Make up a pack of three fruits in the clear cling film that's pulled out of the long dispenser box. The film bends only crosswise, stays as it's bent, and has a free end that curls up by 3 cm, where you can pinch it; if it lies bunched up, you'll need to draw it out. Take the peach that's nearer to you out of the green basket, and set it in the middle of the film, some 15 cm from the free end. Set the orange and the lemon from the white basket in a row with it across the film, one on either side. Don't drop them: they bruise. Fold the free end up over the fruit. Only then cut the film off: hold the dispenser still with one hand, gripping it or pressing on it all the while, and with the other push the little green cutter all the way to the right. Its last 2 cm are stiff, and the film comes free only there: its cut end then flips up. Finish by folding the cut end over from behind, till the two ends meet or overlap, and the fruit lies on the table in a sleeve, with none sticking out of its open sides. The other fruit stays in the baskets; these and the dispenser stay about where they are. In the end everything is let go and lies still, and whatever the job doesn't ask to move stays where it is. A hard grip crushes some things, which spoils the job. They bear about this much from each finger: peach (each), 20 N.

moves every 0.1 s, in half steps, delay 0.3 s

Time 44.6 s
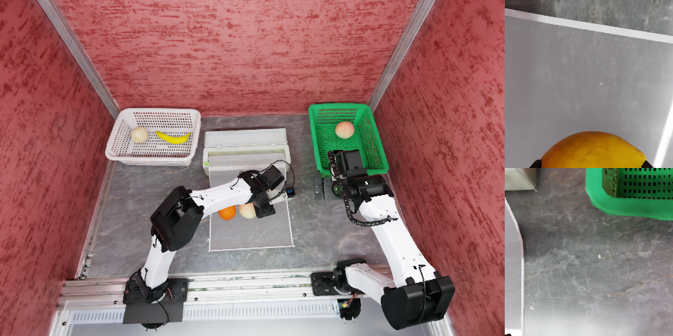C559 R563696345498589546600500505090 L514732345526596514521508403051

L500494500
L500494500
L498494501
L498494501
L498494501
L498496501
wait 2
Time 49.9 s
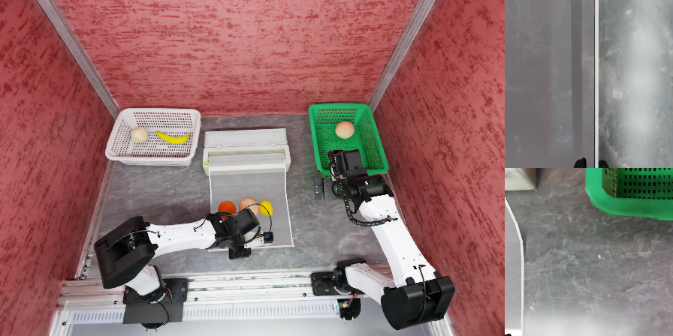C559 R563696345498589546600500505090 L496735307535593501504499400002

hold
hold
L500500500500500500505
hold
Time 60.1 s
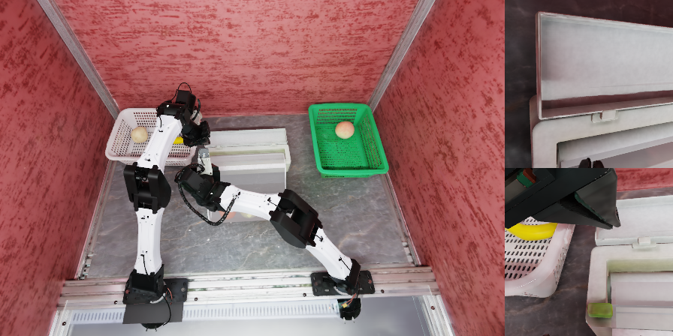C559 R455709376485545588599510511046 L458707402535591523592462510000

R499510498 L487506499
L494506500
R501496502 L499504498
R501494502 L501504498
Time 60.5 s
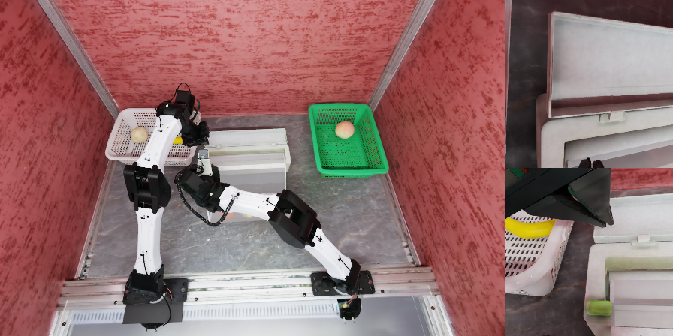C559 R455710376487545588599508511046 L456708402533592523592464512000

L501504498
L501502498
hold
hold
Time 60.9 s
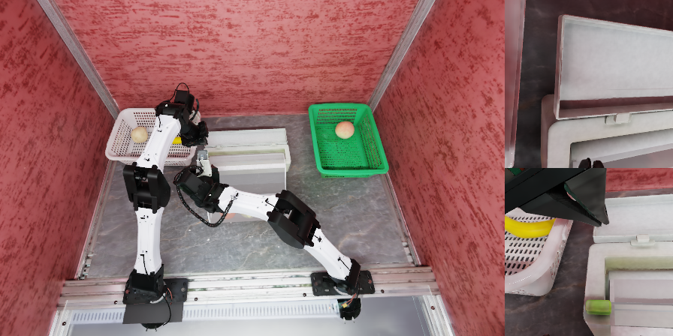C559 R455710376487544589599507510046 L455708402532592523593465513000

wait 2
R500502516 L502514499
R499504534 L502532499
R498512544 L500542500
R499522550 L500524508508502500500
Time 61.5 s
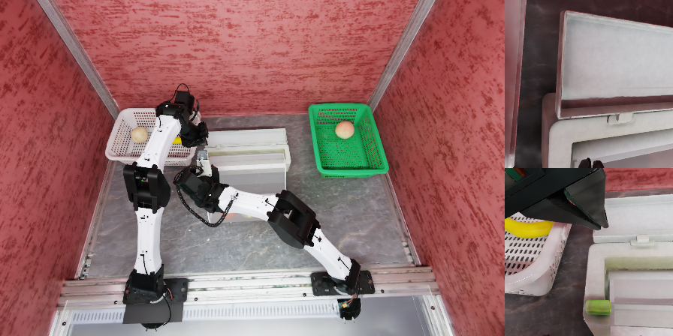C559 R455710376487544589599507511046 L455709402532592522593465513000

R500532546 L498508515514502498500
R494534537 L497518511512502499500
R488522524499496504500 L496518509510500499500
R485514514500494506500 L492528508506500500500
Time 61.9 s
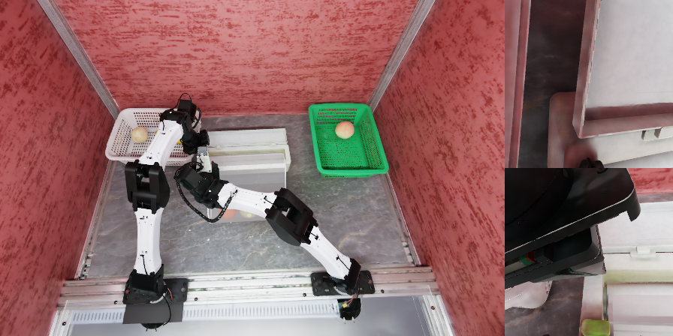C559 R456711381489544589599506509046 L455718400531593518593466515000

R486508510500496508500 L489538505
R488506510500496508500 L487546504
R490506509500496506500 L487546504
R492508508500496506500 L484552502
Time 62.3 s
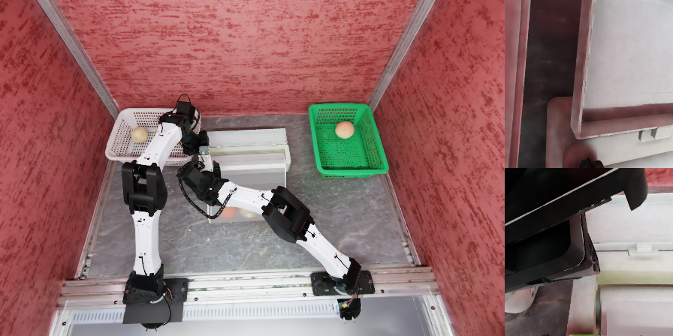C559 R456716384490545589599504509046 L455718400534591523592463513000

R492508508500496506500 L484558500496500507500
R492510508500498506500 L481562497496500507500
R494512508 L478568496494500508500
R496514507 L478574494493500510500
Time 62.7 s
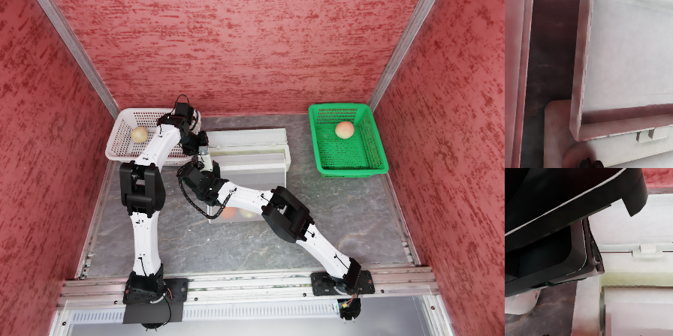C559 R455716385489544589599505510046 L455718401535590525591461512000

R496510507 L478574494491500511500
R496506507 L478574494491500513500
R496506507 L478574494489500513500
R496506507 L477574492489500513500
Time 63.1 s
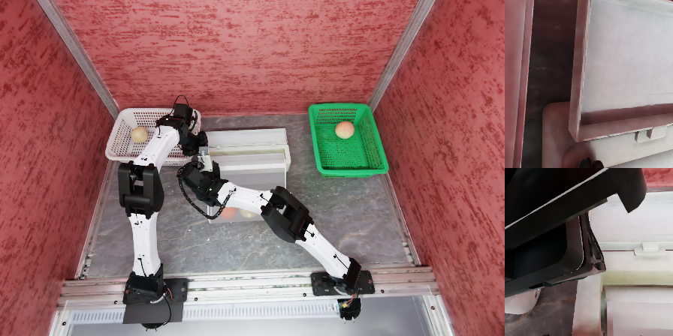C559 R455717385489544589599505510046 L455718401537589527590459511000

R497508505 L477574492487500514500
R497506503 L477574492487500514500
R498506501 L477574492487500514500
R499504498 L477574492487500514500
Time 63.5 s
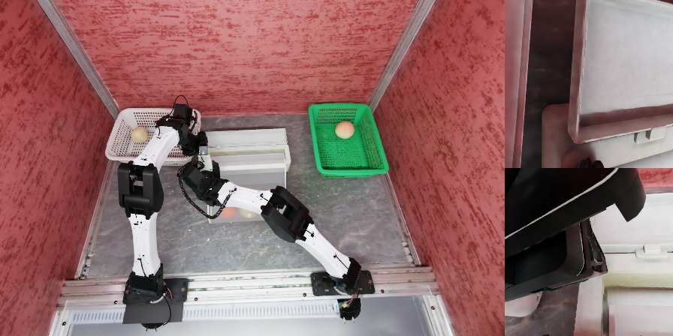C559 R455717386488544589599507510046 L455718401538588527590458511000

R499504498 L477574492487500514500
R501504498 L477574492487500514500
R501504498 L477574492487500514500
R501504498 L477574492487500514500
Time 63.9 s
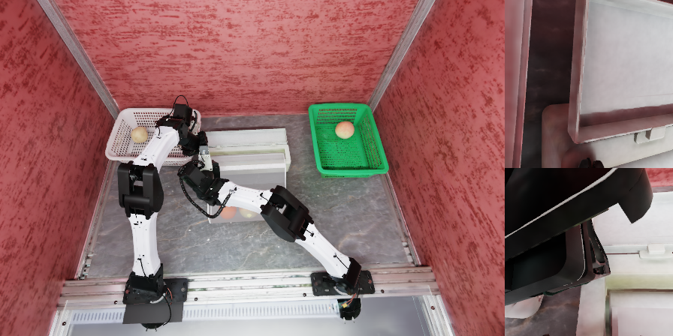C559 R454717386487544589599508511046 L455718401538588527590458511000

R501504498 L477574492487500514500
R502504499 L477574492487500514500
R501504498 L477574492487500514500
L477574492487500514500
L477574492487500514500
L477574492487500514500
L477574492487500514500
L477574492487500514500
R502504499 L477574492487500514500
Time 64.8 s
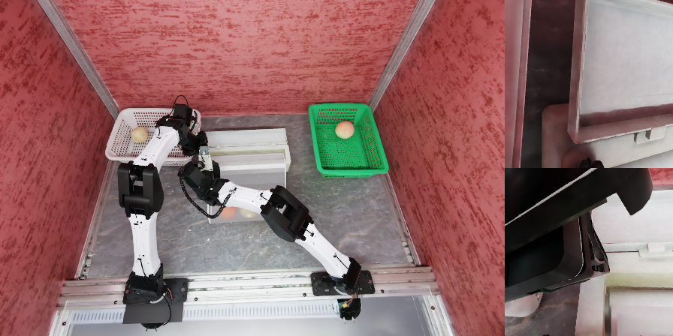C559 R454718386487544589599507511046 L455718401538588527590458510000

R502510499 L477574492487498514500
R501508502 L477574492487498514500
R501506502 L477574492487498514500
R500506500 L477574492487498514500
R500506500 L477574492487498514500
R500508500 L477574492487498514500
R500506500 L477574492487498514500
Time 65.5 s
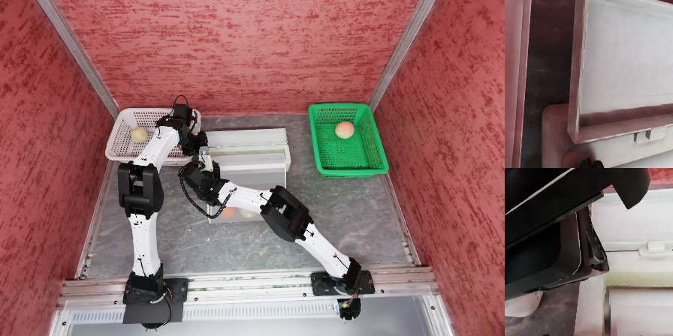C559 R454718386487544589599508510046 L455718401538588527590458510000

R500506500 L477574492487498514500
R499506498 L477574492487498514500
R502506499 L477574492487498514500
R502506499 L477574492487498514500
R502506499 L477574492487500514500
R501506498 L477574492487498514500
R499506498 L477574492487498514500
R502506499 L477574492487498514500
R502506499 L477574492487498514500
R502506499 L477574492487498514500
R501506498 L477574492487498514500
R501506498 L477574492487498514500
R502506499 L477574492487498514500
R502506499 L477574492487500514500
R502506499 L477574492487498514500
R499506498 L477574492487498514500
R501506498 L477574492487498514500
R502506499 L477574492487498514500
R502506499 L477574492487498514500
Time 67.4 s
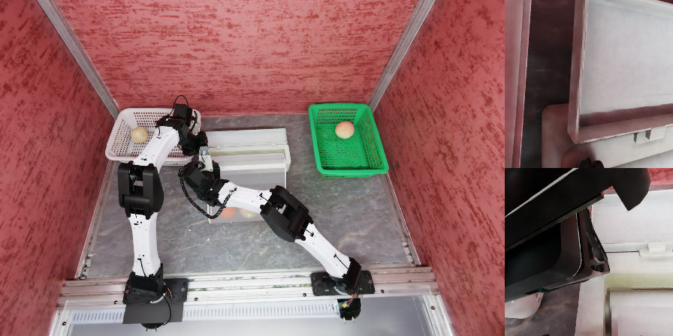C559 R454718386487543589599508510046 L455718401538588527590458510000

R504498499499498498495 L477574492487498514500
R506490498499498498495 L477574492487498514500
R512490499497498497492 L477574492487500514500
R516488498496500495492 L477574492487498514500
R518488497496498495492 L477574492487498514500
R520490498496504487492 L477574492487498514500
R524490497496508478494 L477574492487498514500
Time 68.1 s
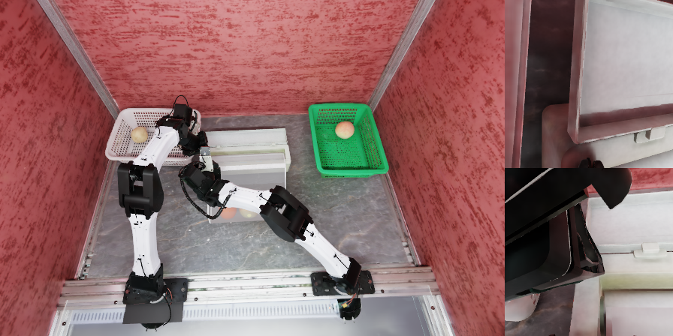C559 R455718386489542590599507509037 L455718401538588527590458510000

R524490497495512474500 L477574492487498514500
R520490498498510478492 L477574492487498514500
R518488499500508485495 L477574492487498514500
R516488500501506489492 L477574492487498514500
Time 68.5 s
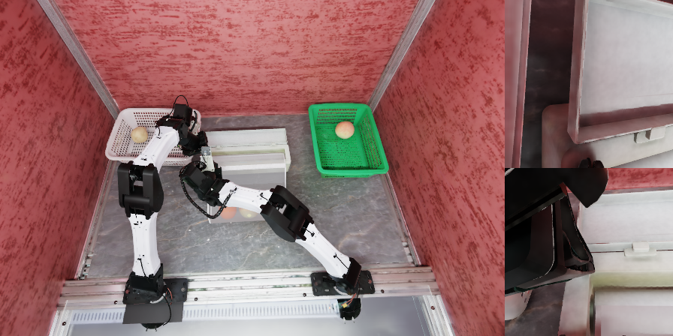C559 R457718386493544589600502507027 L455718401538588527590458510000

R516488500502506491492 L477574492487498514500
R516486500502506491495 L477574492487498514500
R516486500502506491495 L477574492487498514500
R515486502502506491506 L477574492487498514500
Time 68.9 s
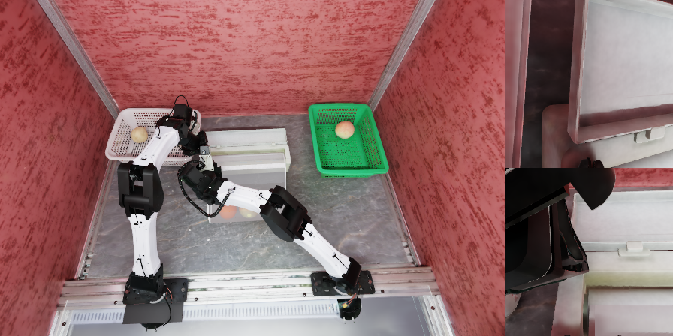C559 R458719386495545589600500505022 L455718401538588527590458510000

R515486502502504493500 L477574492487498514500
R513486503502504493500 L477574492487498514500
R513486501502504493500 L477574492487498514500
R510486499502504493500 L477574492487498514500
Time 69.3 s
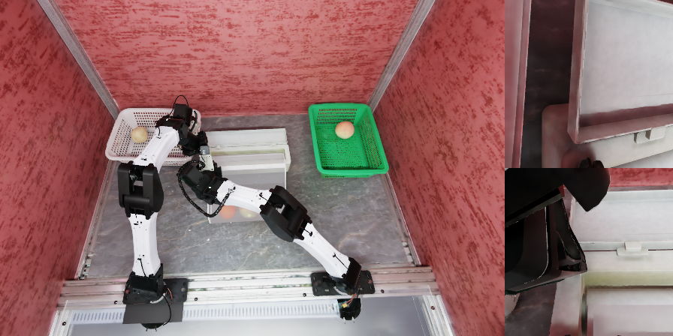C559 R458719386496546589600499505022 L455718401538588527590458510000

R511488501503504495500 L477574492487498514500
R511488501505504495500 L477574492487498514500
R511488503505502495500 L477574492487498514500
R509488502505502495500 L475574492487498514500
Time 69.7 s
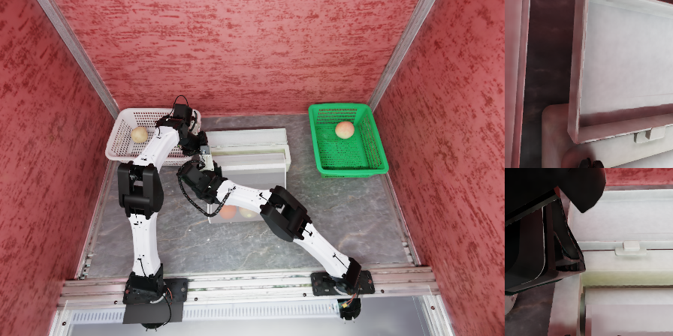C559 R458719386497546589600499504022 L455718401538588527590458510000

R518490503504506493500 L477574492487498514500
R526492505505508488500 L477574492487498514500
R537492506505508488500 L477574492487498514500
R543492507505506488500 L475574492487498514500
R543494505503506489500 L475574490487498514500
R543494507502506491500 L475574490487498514500
R535494505 L475574490487498514500
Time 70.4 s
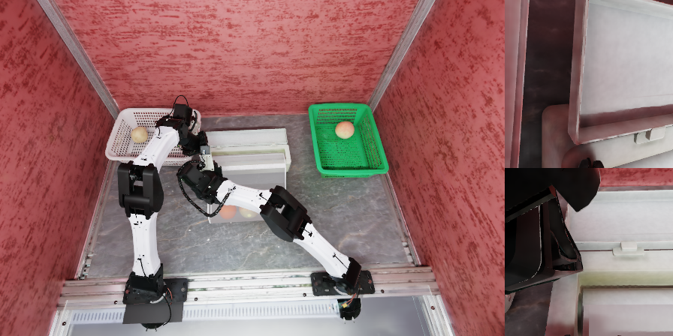C559 R459719386498545589600497504022 L455718401538588528590458510000

R535494505 L475574490487498514500
R533494505 L475574490487498514500
R526496505 L474574489485498514500
R518496505 L474574489485498514500
